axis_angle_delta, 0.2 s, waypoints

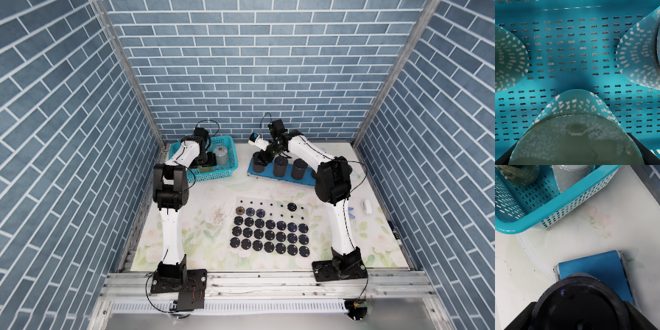R 496 -41 133, 29 52 -80, 87 -50 -1, 69. L 511 239 76, 31 3 -95, 8 -100 0, 78. Camera -154 53 883, 63 -3 -78, -6 -100 -1

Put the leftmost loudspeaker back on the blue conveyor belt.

right position: -0.2 -0.1 -1.3; rotation: -0.64 0.76 -0.12 0.6; gripper: 5.7
left position: -0.1 0.0 -0.9; rotation: -0.04 1.00 0.07 0.2; gripper: 6.6
